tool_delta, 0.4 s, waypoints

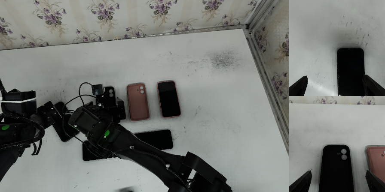R -145 697 254, -12 60 80, 99 0 15, 92. L -357 676 188, -27 87 41, 81 -2 58, 92. Camera 761, 0 93 37, 100 0 0

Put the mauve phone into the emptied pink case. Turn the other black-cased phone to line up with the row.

R506502491498501501501 L500500500500500500501
